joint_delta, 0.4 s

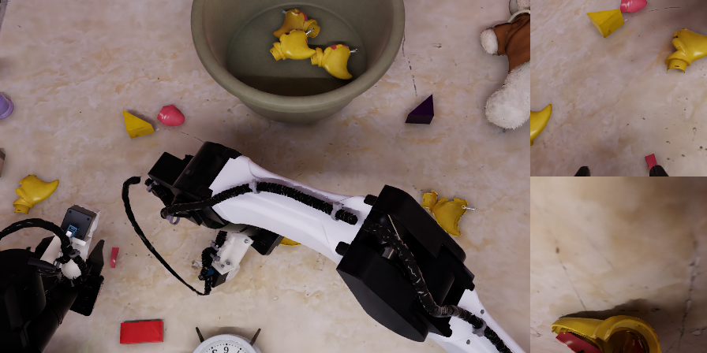R joints 59 138 113 -77 21 -78, 264 21 31, 19 -35 -92, 67 73 -14, 35. L joints -6 15 12 -34 0 20, 207 283 102, 79 -8 -61, -31 -91 -27, 37. Camera -7 -1 850, 39 4 -92, 2 -100 -4

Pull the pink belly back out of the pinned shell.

R499450455545511513498 L500500500498500500499
